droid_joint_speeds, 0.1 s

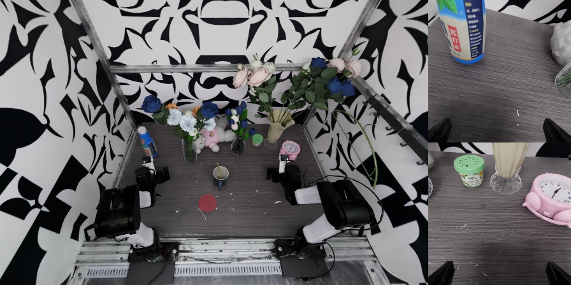R joints 5 91 20 41 6 0, 368 -290 58, 87 -4 -50, -1 -100 6, 94. L joints 11 89 20 43 9 -6, 367 343 64, 88 0 -47, 9 -98 17, 93. Camera -128 69 887, 63 -2 -77, -2 -100 1

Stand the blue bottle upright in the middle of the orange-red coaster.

[0.00, 0.00, 0.00, 0.00, 0.00, 0.00, 0.00, 0.08, 0.25, 0.17, 0.35, -0.06, 0.10, 0.00]
